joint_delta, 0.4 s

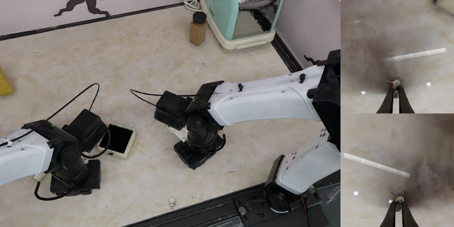R joints 46 84 41 -47 0 23, 151 -154 13, -1 0 -100, 36 -93 0, 10. L joints -48 90 47 -47 1 -37, 158 125 13, -1 0 -100, -19 -98 0, 10. Camera -107 -4 700, 50 -16 -85, -29 -96 0

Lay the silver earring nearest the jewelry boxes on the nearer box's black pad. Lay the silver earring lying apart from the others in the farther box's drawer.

R502476531440504503494 L501477532443500501495
